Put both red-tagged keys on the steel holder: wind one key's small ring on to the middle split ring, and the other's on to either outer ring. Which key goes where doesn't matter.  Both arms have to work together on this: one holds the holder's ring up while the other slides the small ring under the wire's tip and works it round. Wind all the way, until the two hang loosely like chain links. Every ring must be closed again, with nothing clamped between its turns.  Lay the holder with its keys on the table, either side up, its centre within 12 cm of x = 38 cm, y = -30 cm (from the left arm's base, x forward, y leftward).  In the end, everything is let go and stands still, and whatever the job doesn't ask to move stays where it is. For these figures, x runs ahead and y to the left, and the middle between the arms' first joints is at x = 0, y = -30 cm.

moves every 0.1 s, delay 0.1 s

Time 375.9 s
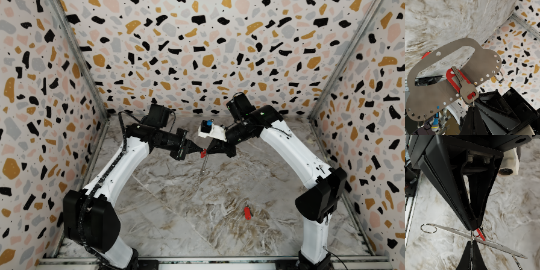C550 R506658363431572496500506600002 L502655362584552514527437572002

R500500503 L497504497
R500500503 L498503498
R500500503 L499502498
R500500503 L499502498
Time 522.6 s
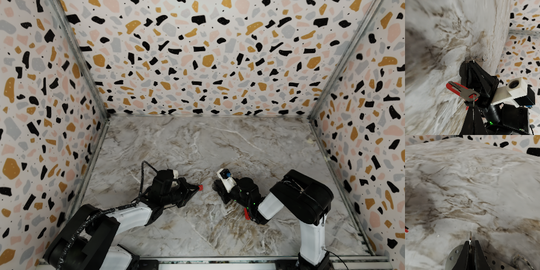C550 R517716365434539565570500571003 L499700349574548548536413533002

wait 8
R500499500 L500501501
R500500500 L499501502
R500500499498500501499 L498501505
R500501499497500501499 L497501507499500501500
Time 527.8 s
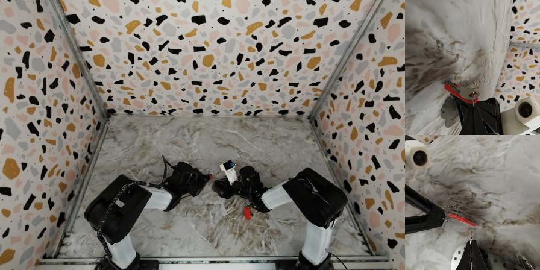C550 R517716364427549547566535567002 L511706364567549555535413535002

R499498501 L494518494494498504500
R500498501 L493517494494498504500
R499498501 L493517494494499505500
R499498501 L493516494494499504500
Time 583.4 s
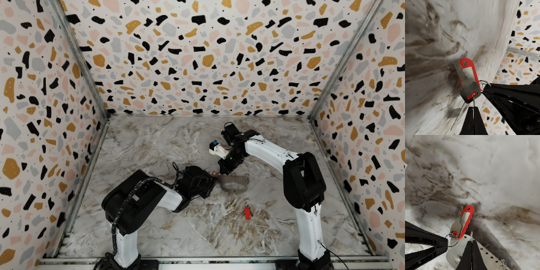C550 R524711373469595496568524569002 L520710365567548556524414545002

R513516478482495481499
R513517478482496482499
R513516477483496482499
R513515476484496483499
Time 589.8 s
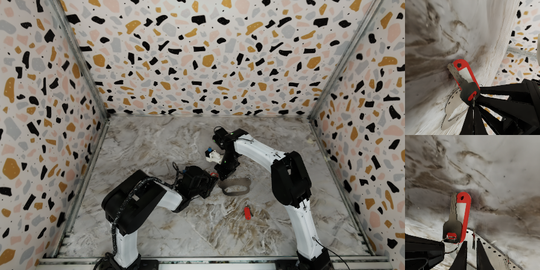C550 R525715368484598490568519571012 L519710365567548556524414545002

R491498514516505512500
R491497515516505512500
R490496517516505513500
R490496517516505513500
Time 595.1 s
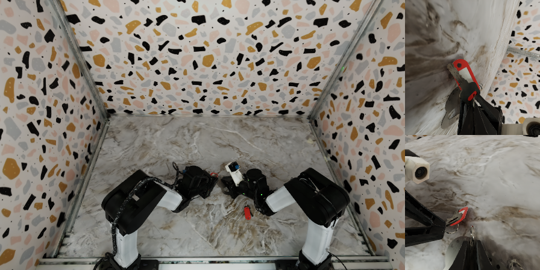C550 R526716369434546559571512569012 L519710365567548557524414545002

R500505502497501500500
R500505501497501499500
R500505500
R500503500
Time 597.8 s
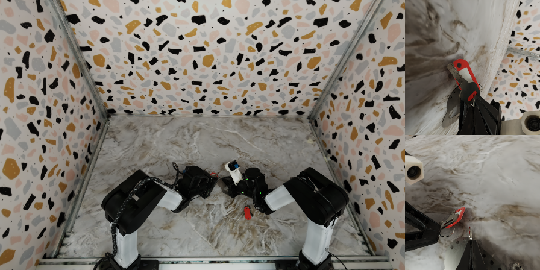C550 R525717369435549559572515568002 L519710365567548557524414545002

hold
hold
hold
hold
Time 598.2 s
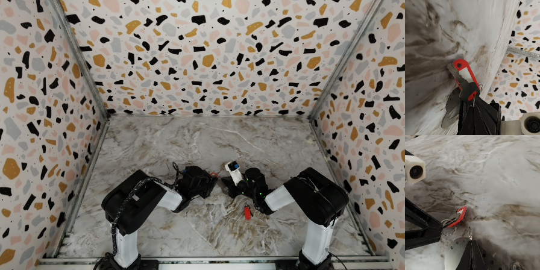C550 R525717369435548558572515568002 L519710365567548557524414545002

hold
R500498501501501501500 L500501500
R500497501 L501501499499500500500
R500496502501503503500 L501501498497501500500
R500495502501504504500 L501502498496501500500
R500493502501505506500 L501502498494502499500
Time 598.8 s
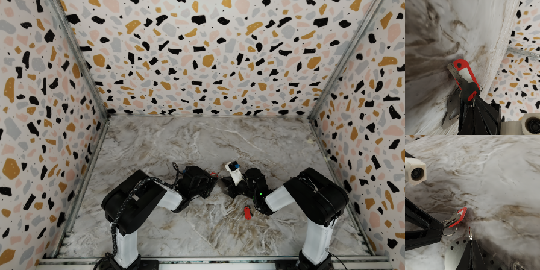C550 R525717369434547559572516567002 L519710364567549556524414546002

R501492502501506508500 L503500497493502498500
R501492502500507509500 L504498497492503498500
R502492502500507509500 L504496499492503497500
R502492501500507510500 L504495500492503497500
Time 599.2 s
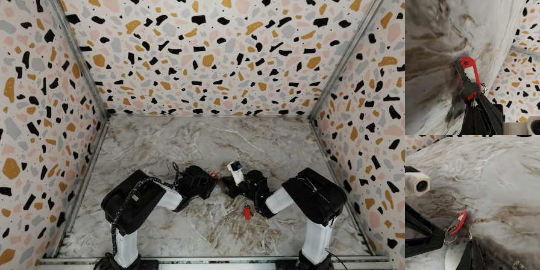C550 R525715368434541562574522564002 L520710363568551552524416550002

R502493500500507510500 L503496499491503497500
R502493500500508510500 L503497498491503497500
R502494500499508509500 L504497497491503497500
R503495500498508509500 L504497497491503497500
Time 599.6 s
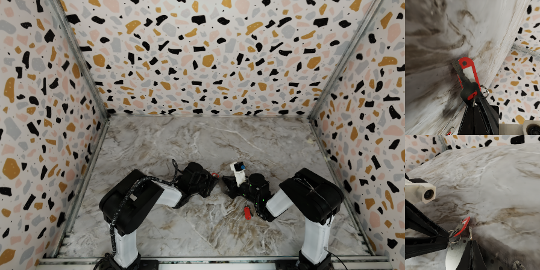C550 R525712368433534566574529561002 L520710363571552548523419554002

R504497500498508509500 L504497498490503497500
R504497500498508509500 L503497498490503497500
R503497499498508510500 L503498497490503497500
R503498499497508510500 L502499496490503497500
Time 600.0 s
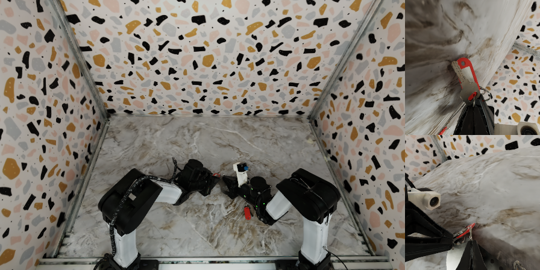C550 R526710368434528570575536556002 L521708364573552544521421558002

R503498499497508509500 L502500495489503497500
R503498499497507508500 L502501496489503498500
R504499499497507508500 L502501496490503498500
R503500499498506506500 L502501497491503499500
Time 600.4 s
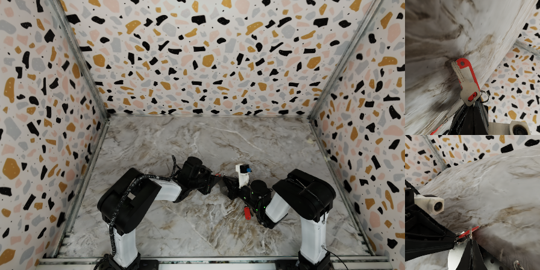C550 R526709367435524572574543552002 L522707364575552540520424562002

R503502499498506505500 L501502497492502499500
R503503499498504503500 L501502497493502499500
R503505499498503501500 L501503497494501499500
R503506500498503500500 L501503497494501500500
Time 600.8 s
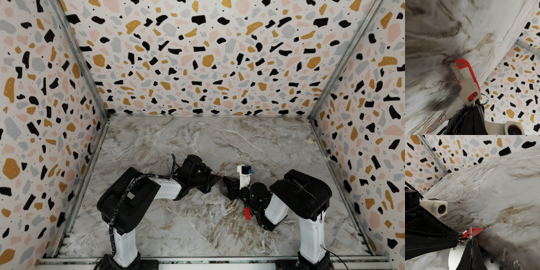C550 R526709366436521574573547550002 L522706364576552538519425564002

R502506500498503499500 L501503497495501500500
R502506500498503499500 L501503497495501500500
R502506500497502499500 L501504497496501500500
R503506501498502499500 L501503497497501500500
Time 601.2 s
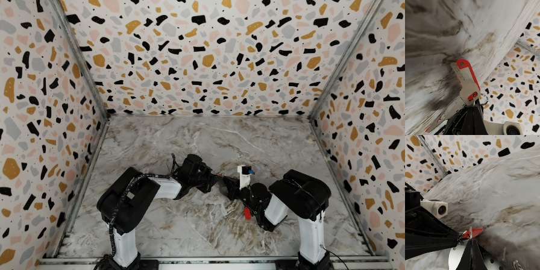C550 R526709366437521575573547549002 L522706364576553537519427565002

R502506501 L500503497
R502506500 L501503497
R502505500 L501503498
R502503500
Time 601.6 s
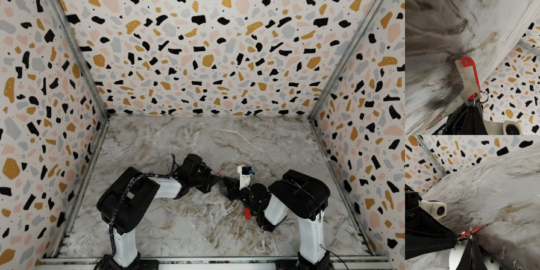C550 R526709366438522575574547548002 L522707363577554535520428567002

R501502500
R501502500
R501502500
R500502500 L499501501
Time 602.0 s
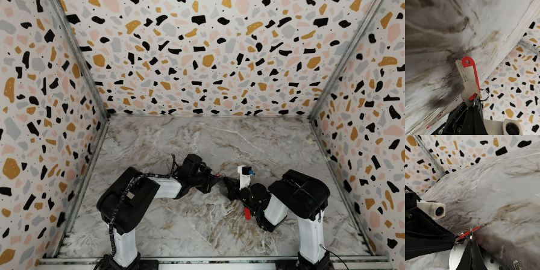C550 R527710366438522575574547547002 L522707363577554535520428567002

L499501502
L499501501
L500501501
hold
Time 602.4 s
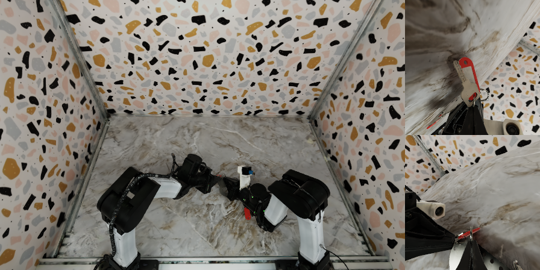C550 R527710366438523575575547547002 L522707363577554535520428567002

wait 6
L500500502
L500500503
L501500503
L501500504
L501499504
L501499504
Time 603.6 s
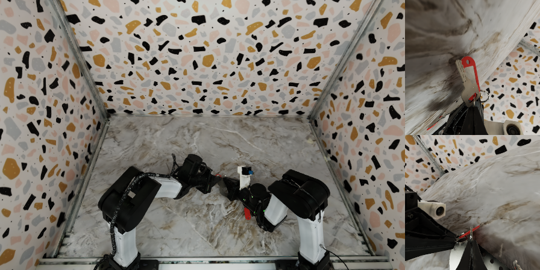C550 R527710366438523575575547547002 L522708364577554535520428567002

L501499503
L501499503
L500498503
L500498503
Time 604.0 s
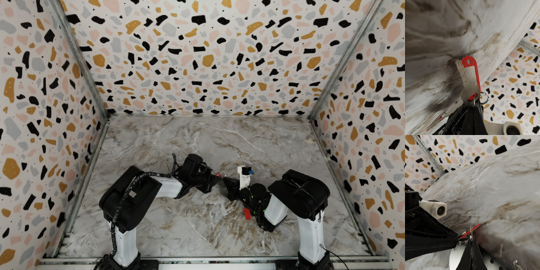C550 R527710366438523575575547547002 L523708364577554535520428567002

L500498502
hold
hold
hold
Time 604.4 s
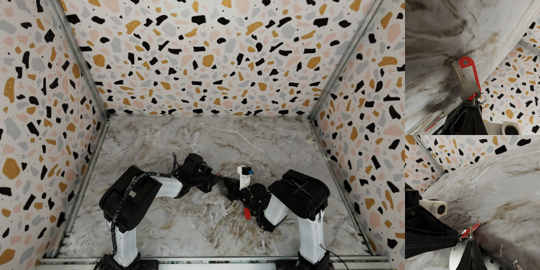C550 R527710366438523575575547547002 L523707364577553535520428567002

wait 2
L499501501
L500501501
L501502501
L501503500
L501504500
L501503500
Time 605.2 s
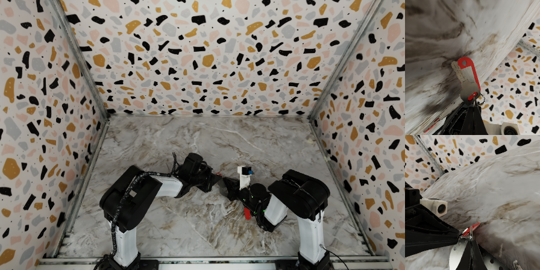C550 R527710366438523575575547547002 L523707365577553535520428566002

L501503500
L501503499
L501503499
L501502499
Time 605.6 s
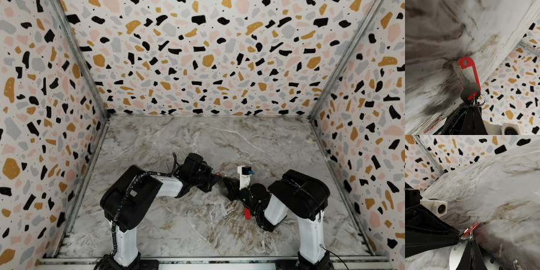C550 R527711366439523575575547547002 L523708365577554535520428567002

hold
hold
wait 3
L501500501
hold
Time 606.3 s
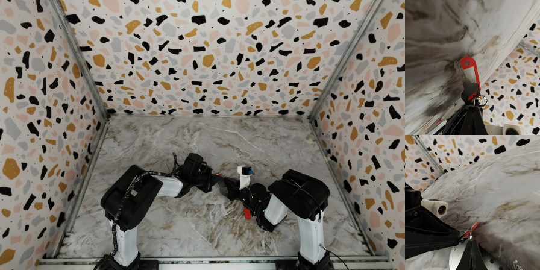C550 R527711366439523576575547546002 L523708365577554535520428567002

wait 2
L500500501
L500500502
hold
L501499502
L501498502
L501498502
L501497503
L501497503
L501497502
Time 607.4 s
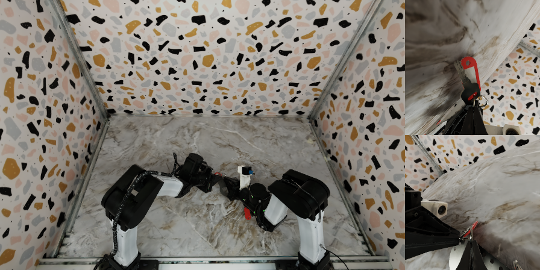C550 R527711367439523576576547546002 L523708365577553535520428566002

R499499499 L500498502
R499499499 L500498501
R499499499 L500498501
R498499498
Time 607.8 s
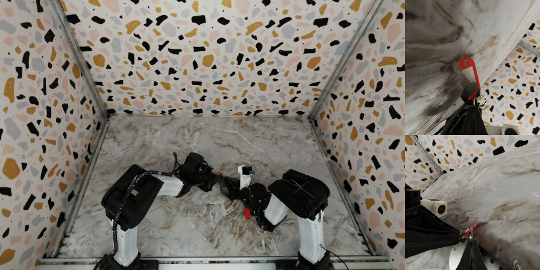C550 R528710367440523576576547546002 L523708366577554535520428566002

R498499498
R498499498
R498499498
R498499498
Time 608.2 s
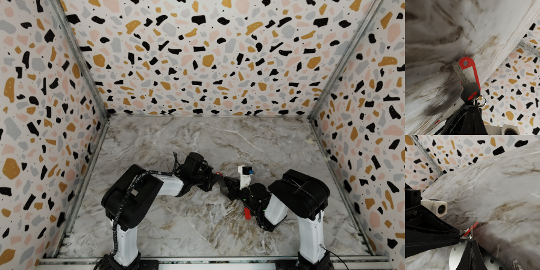C550 R528710367439523576576547546002 L523708366577554535520428567002

R499499498
R499499499
R499500498
R499500498
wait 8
L500499501
L500498502
L500498502
L500497502
L500497502
R499500499 L500497503
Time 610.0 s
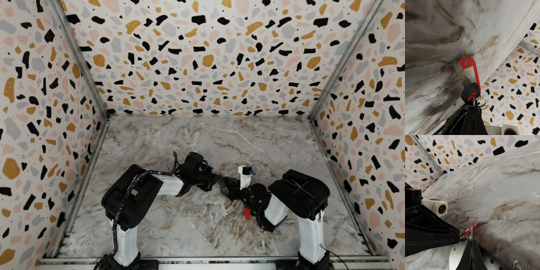C550 R528710366439523576575547546002 L523708366577554534520429567002

R499501499 L500497503
L500496503
L500496503
L500496503
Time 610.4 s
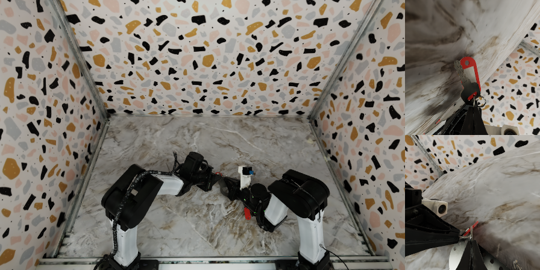C550 R528710366439523576575547546002 L523708366577555534521429567002

L500496503
L500496503
L500496503
L500496503
L500497502
L501497502
L501497502
L501497502
L501497502
L501497502
L501497501
L501497501
L501497501
L501497501
L501498501
L501498500
R499501500 L501498499
L501498499
R499501501 L501499498
L501499497
R499500502 L501499497
R499500502 L500500496
R499500502 L500500496
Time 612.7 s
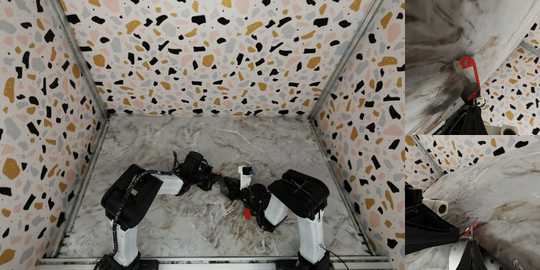C550 R528710366439522576575547546002 L523708366577555534521429567002

R499500503 L500501495
R500498503 L499506492
R507498510500505499500 L497516487494502503500
R513498515501508499500 L496521484492502504500
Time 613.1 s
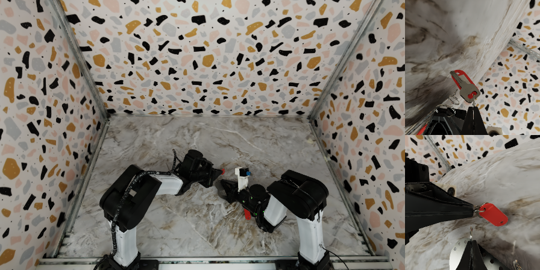C550 R524711363433523570570548552002 L524703370577548541516423561002

R513498515501509499500 L496522483491502504500
R512498512501508499500 L496522482491502504500
R510499509500506499500 L496521483491502504500
R507499506500504499500 L496521483491502504500
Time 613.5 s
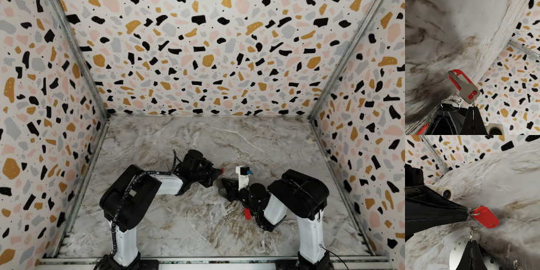C550 R525711365436523573573548549002 L523704369577550540517424562002

R504498504 L497517486493502503500
R501497501 L499511490495502501500
R500497500 L498510492495501502500
R499497500 L498510493495501502500
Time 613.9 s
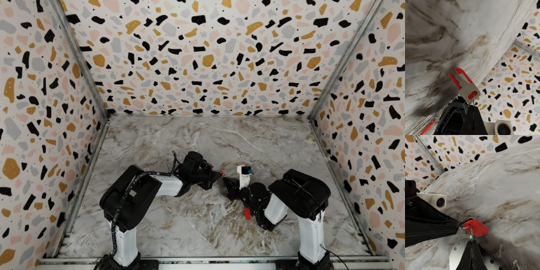C550 R527711366438525574575547547002 L523705367577551538518425564002

R498497499 L498510494496501502500
R499497499 L498510495496500502500
R499497500 L497510496497500502500
R499497500 L497509497497499502500
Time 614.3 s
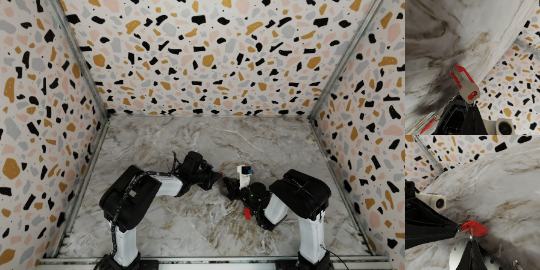C550 R527711367438525574575547547002 L524705366578551537519426564002

R499497500 L497509497497500502500
R499497500 L497509497497499502500
R499497500 L498505501
R499496500 L502495507503499499500
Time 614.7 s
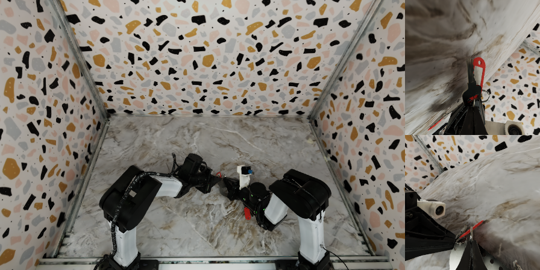C550 R527711366438525574575547547002 L522709364576555533521430568002

R499496500 L502495507503499499500
R500496500 L502495507503499499500
R499496500 L502495507503499499500
R499496500 L502495507503499499500
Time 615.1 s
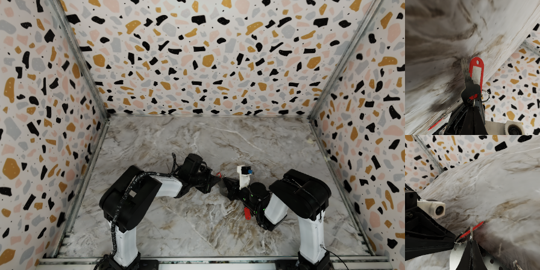C550 R527711366438525574575547547002 L522709364576555534521430568002

R499496500 L502495506
R500496501 L502495505
R500497501 L502495503
R500498500 L502495502
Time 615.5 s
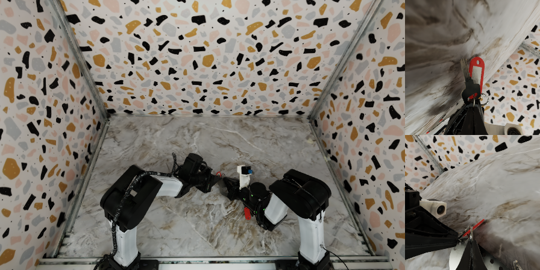C550 R527711366438524574575547547002 L522709365576555535520429568002

L502495501
L502496501
L502496501
L501497501
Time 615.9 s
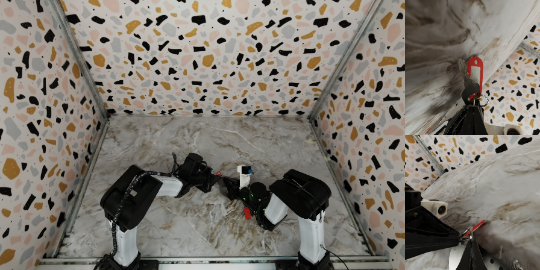C550 R527710367438523575574547547002 L522708365576555535520429567002

L501497500
L501498500
L501498500
hold
L500498500
L500497499
L498496499
L497495498
L494495498
L492494497
L491496495
L489497493
